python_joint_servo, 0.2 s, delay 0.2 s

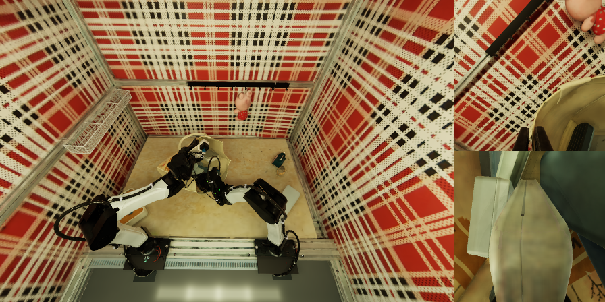R joints 52 109 53 37 -6 90, 315 113 122, 51 79 -33, -21 -26 -94, 29. L joints -40 83 53 35 -33 48, 397 87 338, 99 -14 7, -5 -71 -71, 5. Camera -121 -65 895, 64 0 -77, 1 -100 1
right.servo_j([0.904, 1.908, 0.933, 0.643, -0.105, 1.565])
right.gripper.move(0.029)
left.servo_j([-0.705, 1.443, 0.927, 0.615, -0.584, 0.843])
left.gripper.move(0.005)

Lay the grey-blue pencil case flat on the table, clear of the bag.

right.servo_j([0.856, 1.638, 0.721, 0.570, -0.172, 1.508])
right.gripper.move(0.000)
left.servo_j([-0.714, 1.446, 0.920, 0.603, -0.567, 0.836])
left.gripper.move(0.000)
